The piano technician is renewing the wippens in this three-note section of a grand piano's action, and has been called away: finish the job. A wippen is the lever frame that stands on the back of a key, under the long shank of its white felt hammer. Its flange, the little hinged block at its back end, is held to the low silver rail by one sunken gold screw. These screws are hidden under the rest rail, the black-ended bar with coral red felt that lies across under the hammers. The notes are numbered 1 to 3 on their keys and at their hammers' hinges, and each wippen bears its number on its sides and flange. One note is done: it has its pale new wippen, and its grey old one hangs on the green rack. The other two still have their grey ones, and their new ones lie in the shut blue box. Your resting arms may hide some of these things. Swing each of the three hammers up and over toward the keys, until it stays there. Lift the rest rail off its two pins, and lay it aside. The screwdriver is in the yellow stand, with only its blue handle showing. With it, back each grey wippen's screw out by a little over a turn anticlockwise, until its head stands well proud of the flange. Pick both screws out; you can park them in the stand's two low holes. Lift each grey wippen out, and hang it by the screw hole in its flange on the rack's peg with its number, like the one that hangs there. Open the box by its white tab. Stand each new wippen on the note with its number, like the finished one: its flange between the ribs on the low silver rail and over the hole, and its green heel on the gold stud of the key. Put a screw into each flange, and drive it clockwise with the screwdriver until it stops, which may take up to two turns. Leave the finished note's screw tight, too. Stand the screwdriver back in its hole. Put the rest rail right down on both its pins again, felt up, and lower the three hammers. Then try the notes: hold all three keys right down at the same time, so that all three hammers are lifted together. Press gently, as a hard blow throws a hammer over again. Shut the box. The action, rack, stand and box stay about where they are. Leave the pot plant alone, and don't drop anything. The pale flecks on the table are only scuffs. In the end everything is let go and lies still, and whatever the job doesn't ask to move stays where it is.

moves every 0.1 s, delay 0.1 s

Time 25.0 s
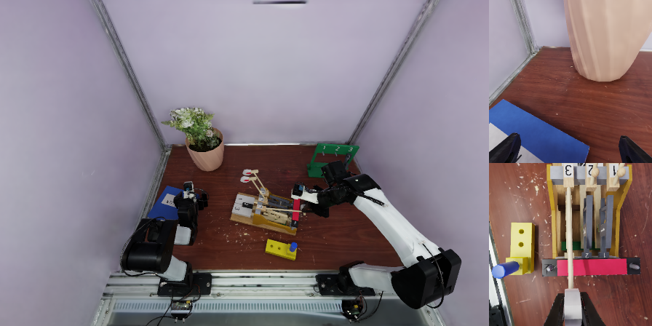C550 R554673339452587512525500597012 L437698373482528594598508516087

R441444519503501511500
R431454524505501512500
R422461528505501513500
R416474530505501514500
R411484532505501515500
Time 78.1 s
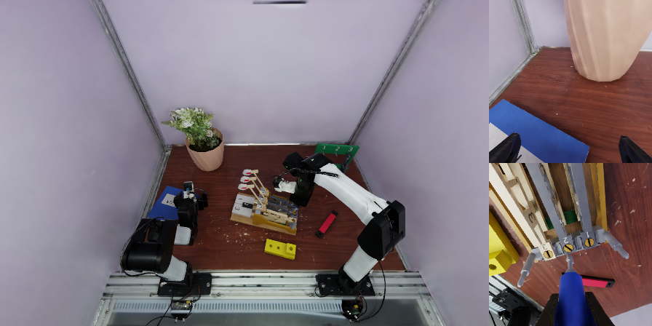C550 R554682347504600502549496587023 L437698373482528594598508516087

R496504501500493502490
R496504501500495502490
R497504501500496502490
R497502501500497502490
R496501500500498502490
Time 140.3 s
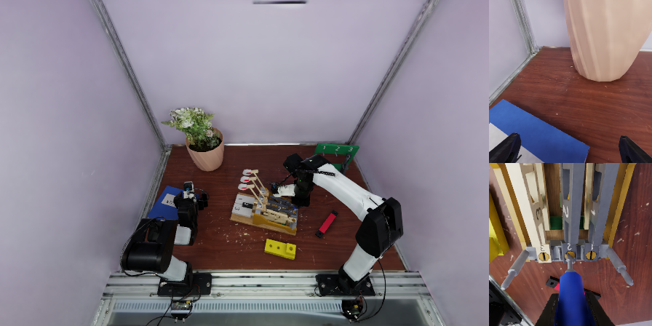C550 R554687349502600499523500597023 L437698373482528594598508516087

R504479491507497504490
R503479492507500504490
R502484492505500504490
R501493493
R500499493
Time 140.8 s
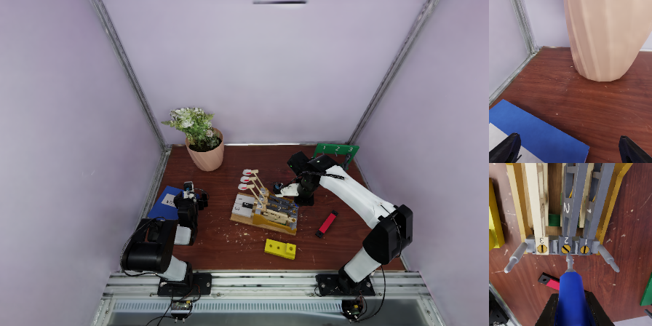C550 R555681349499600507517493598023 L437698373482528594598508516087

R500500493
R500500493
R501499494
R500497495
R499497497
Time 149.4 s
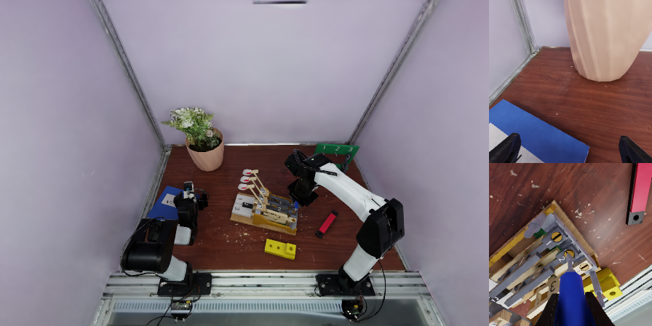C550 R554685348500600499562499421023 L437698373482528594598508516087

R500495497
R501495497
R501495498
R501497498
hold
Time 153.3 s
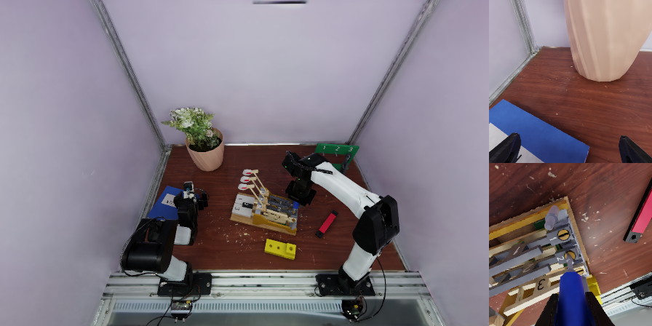C550 R553686348502600496587496452023 L437698373482528594598508516087

R501499497500422499490
R500499496500419499490
R501499496500418499490
R501499495501419499490
R501499494501422499490
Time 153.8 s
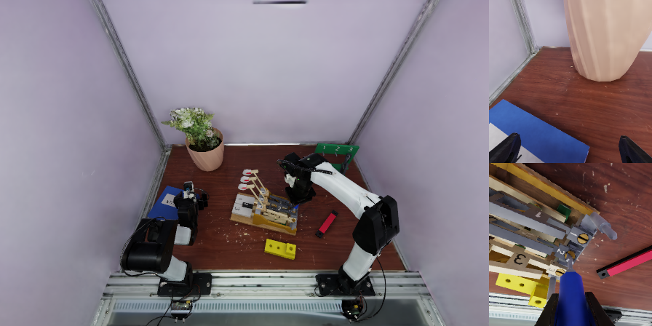C550 R554686349504600497594498533023 L437698373482528594598508516087

R501499494501419499490
R501499494501418499490
R501499493500420499490
R501499493500440499490
R501498493500462499490
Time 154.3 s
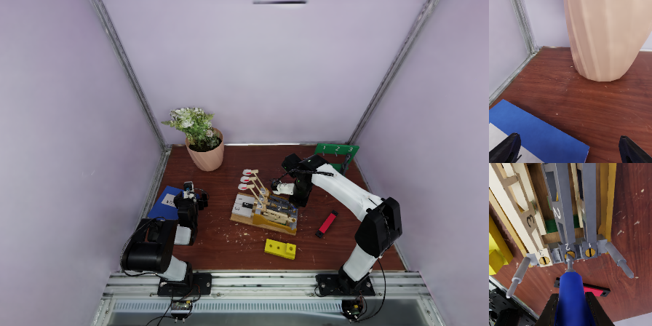C550 R554686349504600501534498594023 L437698373482528594598508516087

R502498493500479500490
R501499493500488500490
R501499493500492500490
R502499493500494500490
R501499494500496500490
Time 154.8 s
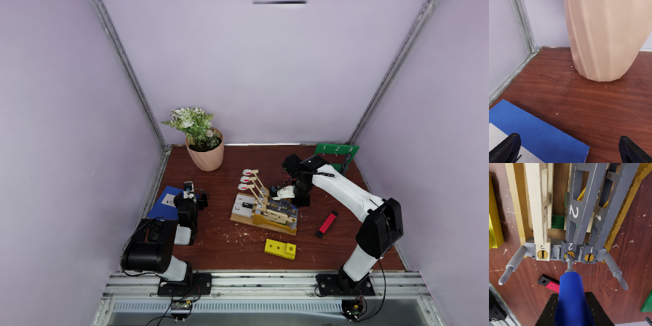C550 R554686349504600502512498599023 L437698373482528594598508516087

R500499495
R500499495
R501499496
R501499496
R501499496
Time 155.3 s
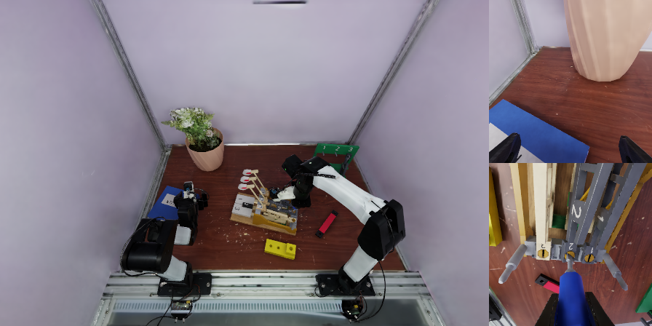C550 R554686348504600503508496600023 L437698373482528594598508516087

R501499496
R501499497
R501499497
R501499497
R501499498
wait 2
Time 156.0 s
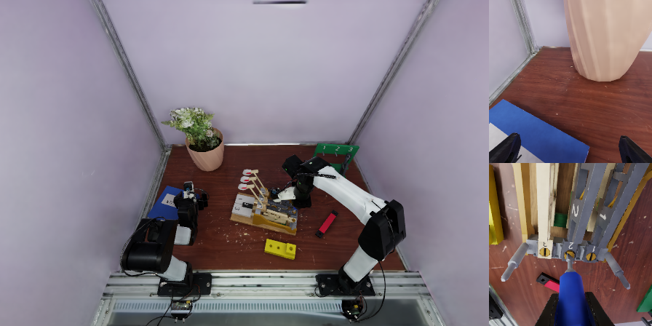C550 R554686348504600503508497600023 L437698373482528594598508516087

hold
hold
R500499499
R500499498
R501499497
R501499496
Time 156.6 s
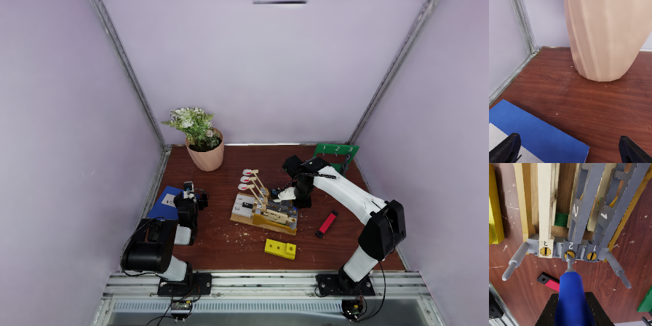C550 R554686347504600502508497600023 L437698373482528594598508516087

R501499497
hold
hold
hold
hold
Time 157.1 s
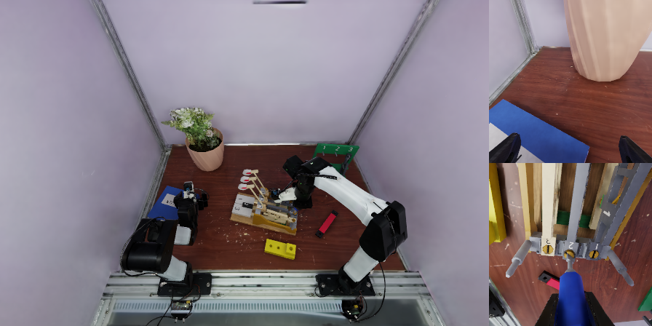C550 R555686347504600502508497600023 L437698373482528594598508516087

hold
hold
hold
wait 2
R500499499500503500490
R501497498501506500490
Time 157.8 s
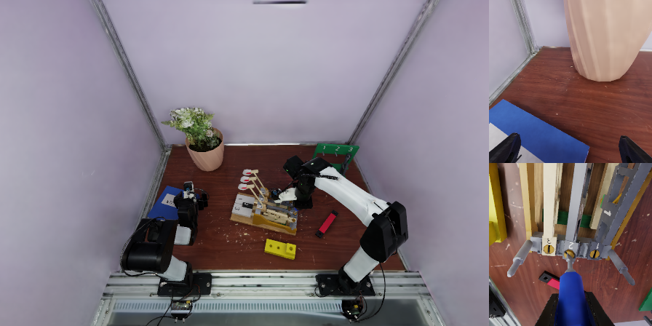C550 R555686346504600502509497600023 L437698373482528594598508516087

R504486500502516501490
R506474502503525502490
R505473510503537502490
R502475519503544502490
R500490525502550502490
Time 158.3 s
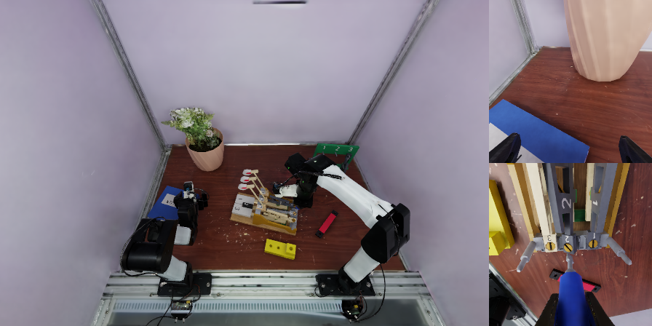C550 R555680346503600504532496595023 L437698373482528594598508516087

R499505529500552502490
R500519526498547501490
R500523524499542501490
R500516520501529501490
R499511516502518501490
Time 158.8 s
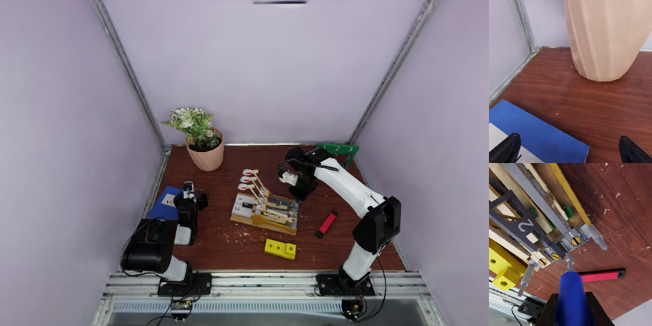C550 R556681352504600501577496564023 L437698373482528594598508516087

R499510512501509501490
R499510510501505500490
R500510510500503500490
R500509510
R500508511
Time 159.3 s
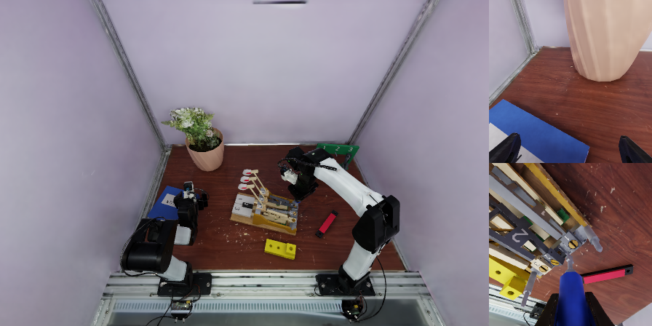C550 R556682353504600501583497555023 L437698373482528594598508516087

R500508511
R499508510
R499508510
R499508510
R499507509
R499504506
R499501503
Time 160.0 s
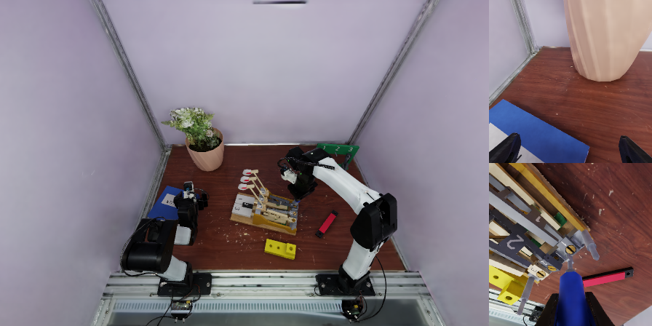C550 R557685355504600500584497554023 L437698373482528594598508516087

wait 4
R501500500
R501502501499499499490
R501503502
R501504502499498499490
R501505502498498499490
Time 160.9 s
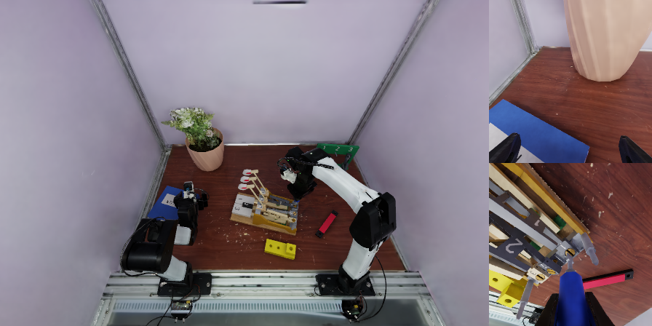C550 R556685356504600500584497554023 L437698373482528594598508516087

R501505502
R500506503498498499490
R500506503498498499490
R499505502
R499502502
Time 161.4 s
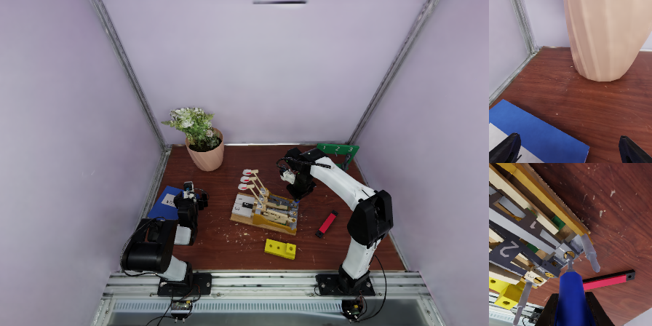C550 R557688356505600498584497554023 L437698373482528594598508516087

hold
hold
hold
hold
hold
hold
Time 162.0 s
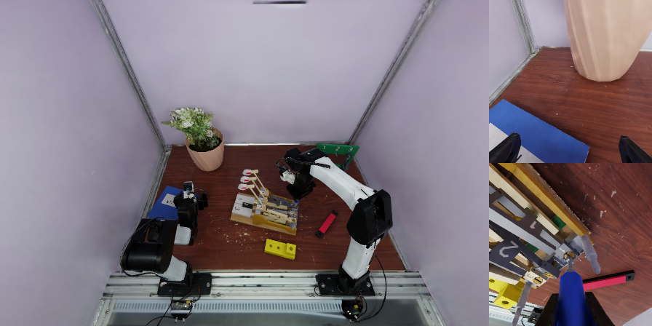C550 R557688356505600497583497555023 L437698373482528594598508516087

hold
hold
hold
R499500502501481501490
R499500502502463502490
R500501500501447503490
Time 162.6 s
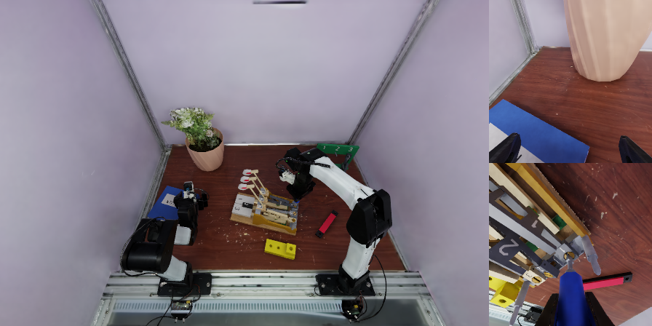C550 R557688356506600497579497562023 L437698373482528594598508516087

R500501499501439503490
R500501498501434503490
R501501498501431503490
R501501497501432503490
R501501497500433502490
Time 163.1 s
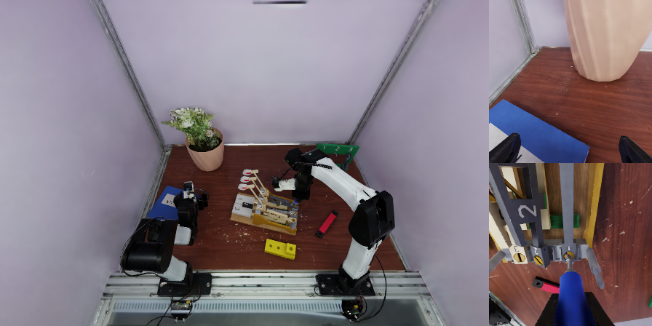C550 R557688357504600500518499598023 L437698373482528594598508516087

R501501497500433501490
R501501496500432501490
R501501496500450501490
R501501496500469501490
R502491494503488502490
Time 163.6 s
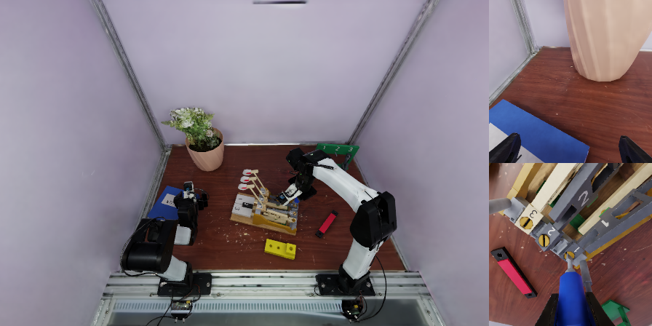C550 R557688357502600501448500585023 L437698373482528594598508516087

R503481492506500504490
R503481492506503504490
R503483492505503503490
R502487491502525502490
R501492489499547501490
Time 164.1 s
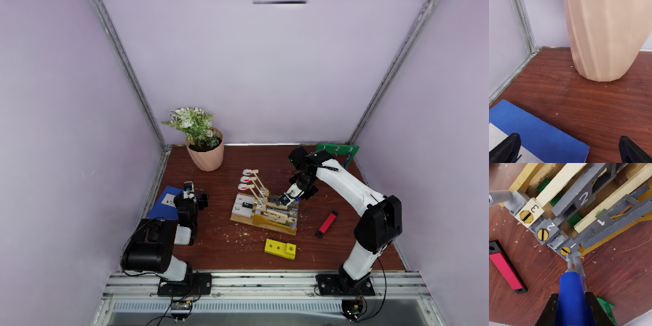C550 R556685358499600507444494583023 L437698373482528594598508516087

R501493489498565502490
R501493489497575502490
R499493490497579502490
R497493490496581502490
R497495491496583502490
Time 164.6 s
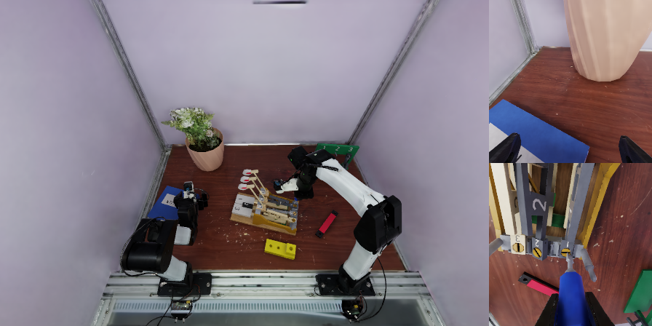C550 R556684357500600506516494599023 L437698373482528594598508516087

R498496491496584502490
R500496492497584502490
R500496494498584502490
R500497495498583502490
R501497495498584502490
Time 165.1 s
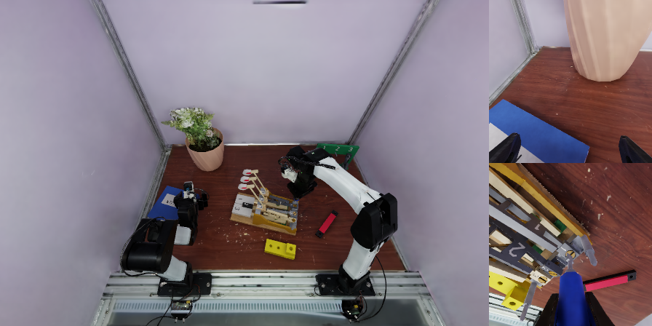C550 R556685357501600502591498542023 L437698373482528594598508516087

R501498495498584502490
R501497495498584502490
R501498495498584502490
R502498495498584502490
R503498495499562501490
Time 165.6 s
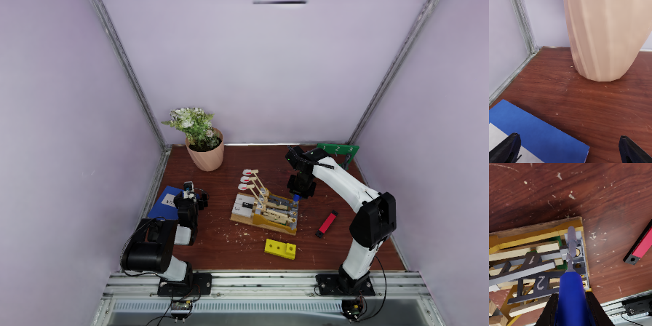C550 R555685356499600500586501450023 L437698373482528594598508516087

R504498495499540500490
R504498495499522499490
R504498495499512499490
R504498495499507499490
R504498495499505499490
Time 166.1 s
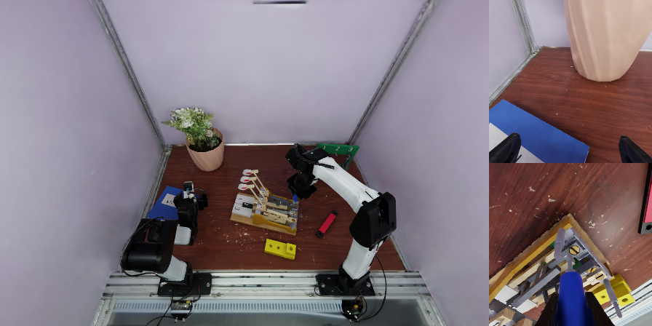C550 R554685356498600500559501420023 L437698373482528594598508516087

R504498495499503499490
R504498495
R504498495
R503498496
R502497497
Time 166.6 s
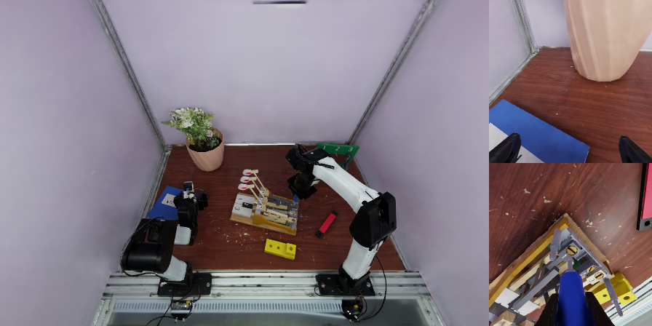C550 R555686356499600499556500417023 L437698373482528594598508516087

R501497498
R501497499
R501497500
R500497501
hold
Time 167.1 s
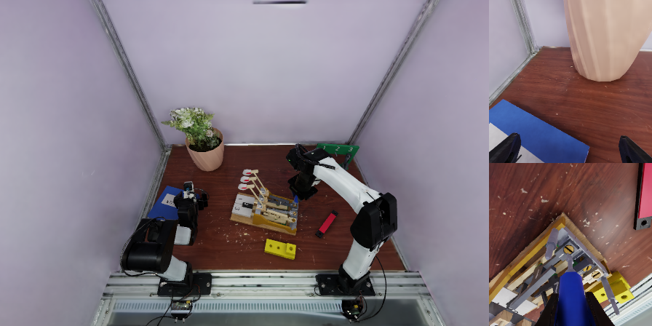C550 R555685355499600499556500417023 L437698373482528594598508516087

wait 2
R501500502501498500490
R501501503501496500490
R501502504500495500490
R502502505500494500490
R502503506500493500490
R501504506500493500490
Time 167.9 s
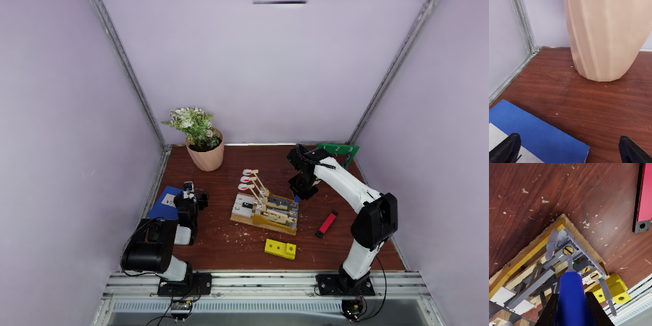C550 R556685355499600499559500419023 L437698373482528594598508516087

R500505506499494499490
R498507505499496499490
R498509506498498499490
R498511506497498499490
R498511506497499499490
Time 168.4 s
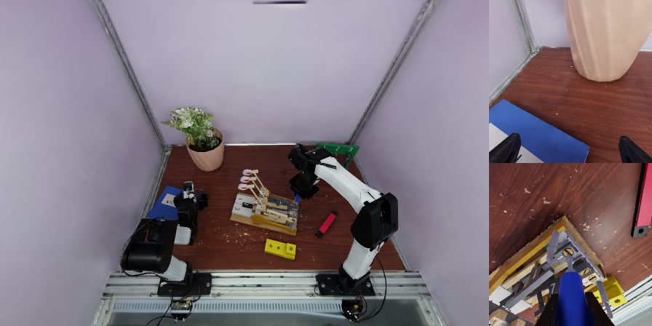C550 R557685355499600499562499422023 L437698373482528594598508516087

R498510506
R497507505
R497506505
R497506505
R498506504
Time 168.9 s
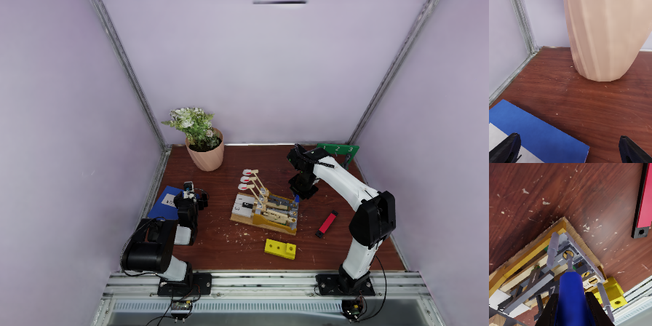C550 R557687356500600497562498422023 L437698373482528594598508516087

R499504502
R499504502
R499504502
R499504501
R499504501
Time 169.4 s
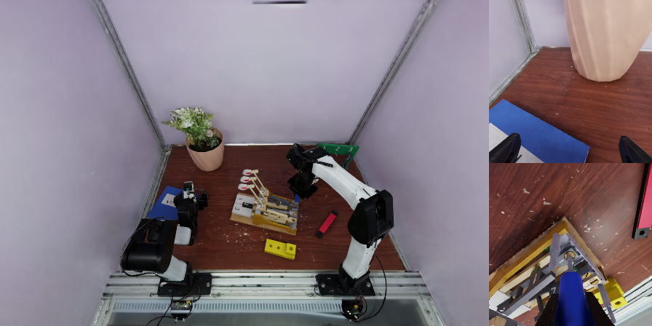C550 R556687356500600497563497422023 L437698373482528594598508516087

R499503501
R499503501
R499503501
hold
hold
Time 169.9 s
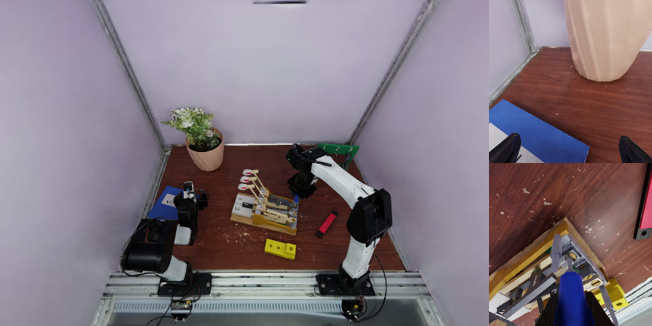C550 R556688357500600496563497422023 L437698373482528594598508516087

hold
R500499499501480500490
R500499498501460500490
R499499498501443500490
R500499497501435500490
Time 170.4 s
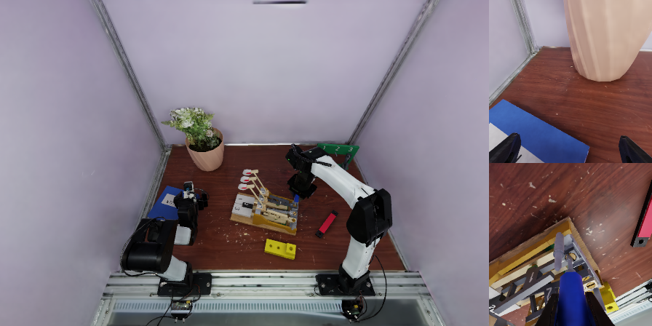C550 R556688357501600496577497436023 L437698373482528594598508516087

R501499497501431499490
R502499497502429499490
R502499497502426499490
R502499497502423499490
R502499498502421499490
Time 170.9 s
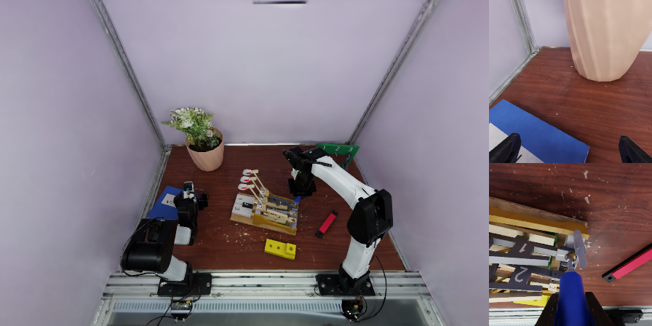C550 R556688357501600496599500511023 L437698373482528594598508516087

R502499498503420499490
R502499497503424499490
R501499497502429499490
R501499498502430498490
R501499497502430498490
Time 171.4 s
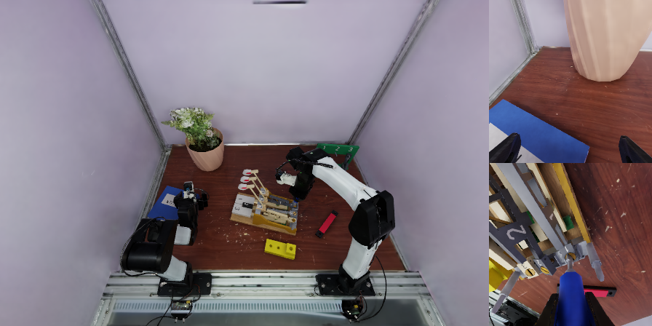C550 R556687357501600498555501584023 L437698373482528594598508516087

R502499497502429499490
R502499497502428499490
R503499498502427499490
R503499498502427499490
R503499498502446499490
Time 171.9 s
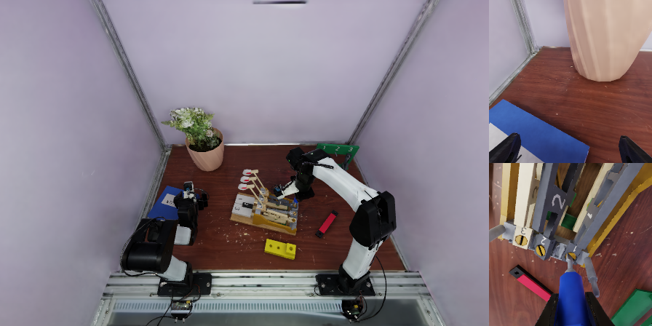C550 R556687357501600500475501597023 L437698373482528594598508516087

R502499498502466499490
R502489496505486500490
R503479494508498502490
R503479494507502502490
R503480496507502502490
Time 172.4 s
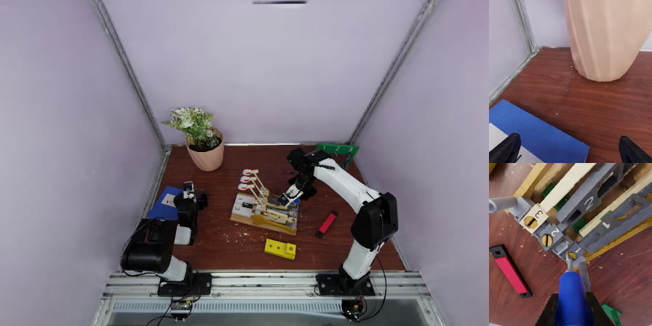C550 R557687357500600502445498583023 L437698373482528594598508516087

R501483493504524502490
R500486491501546502490
R500486491500564502490
R499486491499574502490
R497486491499578503490
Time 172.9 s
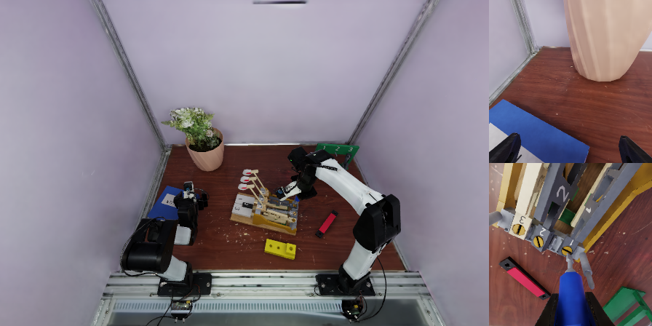C550 R558685357502600505481495598023 L437698373482528594598508516087

R495488491498580503490
R496490491498581503490
R496490493498582503490
R497491494499583503490
R498491494499584503490
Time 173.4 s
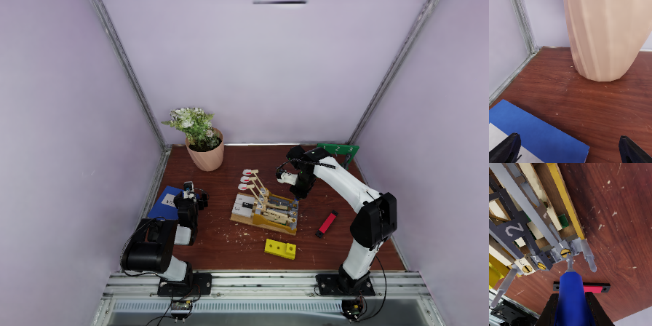C550 R557685357503600502568497573023 L437698373482528594598508516087

R498492494500584503490
R498492495500584504490
R497492495500584504490
R497492496500584504490
R498493496500584504490
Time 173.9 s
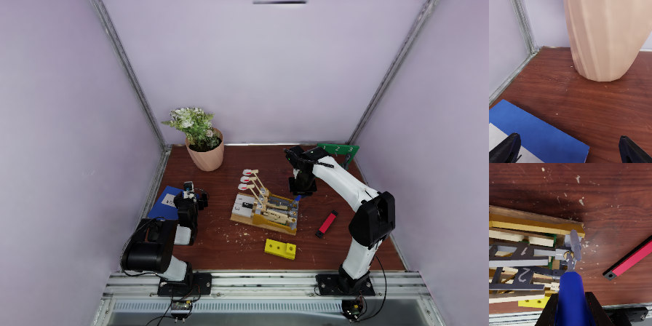C550 R556685357502600500599498485023 L437698373482528594598508516087

R500494496500584503490
R500494496500562502490
R500494495500539502490
R500494495500521501490
R500494495500511501490
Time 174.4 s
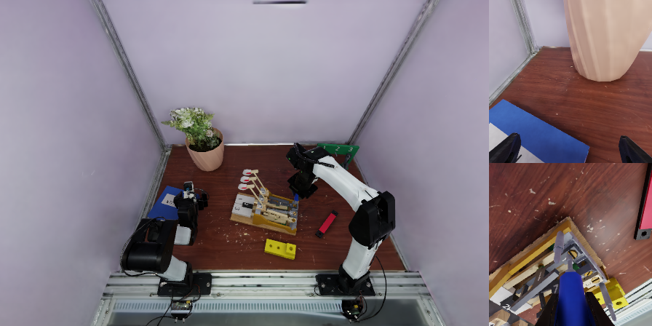C550 R556685357500600500563500422023 L437698373482528594598508516087

R500494494500507501490
R500494494500505501490
R501494495
R501494495
R501494495
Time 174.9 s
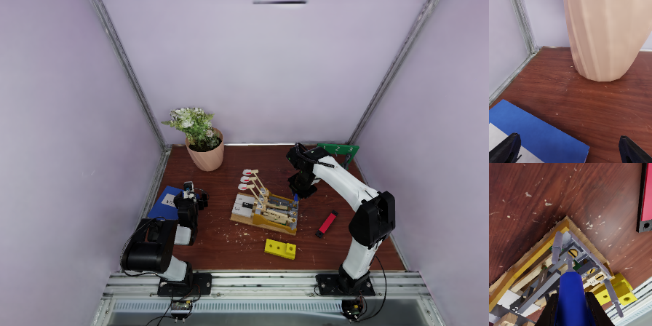C550 R555685357499600499555500417023 L437698373482528594598508516087

R501494496
R502495497
R502496498
hold
hold
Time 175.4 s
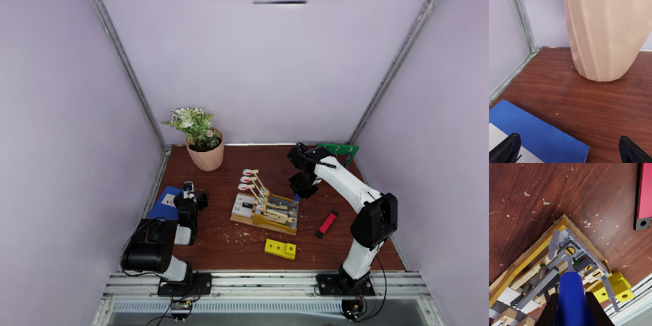C550 R556684356499600500555500416023 L437698373482528594598508516087

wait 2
R499503501
R499504502499500500490
R499506503498501499490
R499507505498502499490
R499508505498502499490
R498510506497502499490
R498512506497501498490
R498513506496501498490
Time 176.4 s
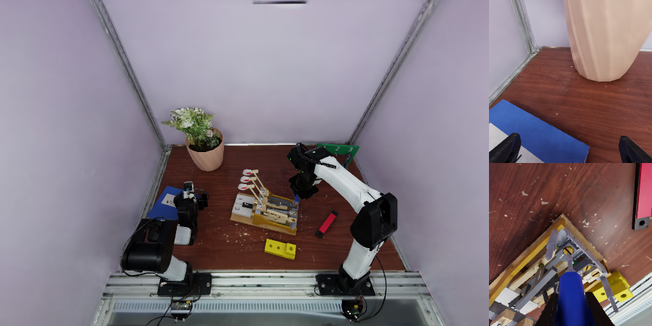C550 R556684355499600498555499416023 L437698373482528594598508516087

R498511506497502499490
R498508506
R498506506
R499505506
R499505506
R499505506
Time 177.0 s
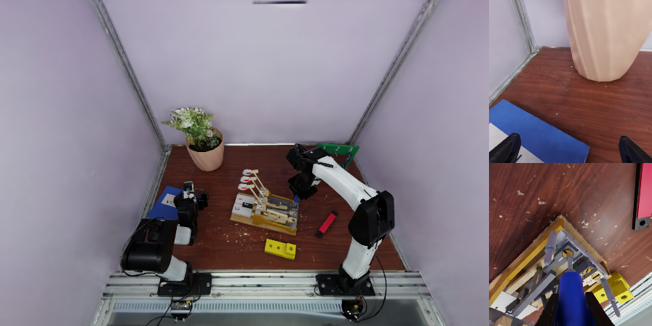C550 R556686355500600496555497416023 L437698373482528594598508516087

R499505505
R499505504
R499503503
R500501502
R500501502
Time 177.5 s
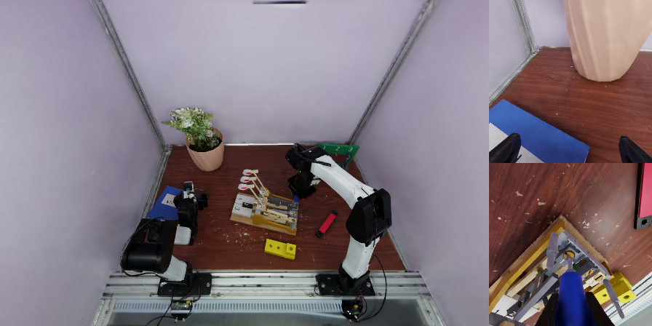C550 R556687356500600495553495416023 L437698373482528594598508516087

R500501502
R500501502
R500501502
R500501502
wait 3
R500500501501479499490
R500500500501458499490
R500500500501440500490
R501500500502431500490
R501499500502426500490
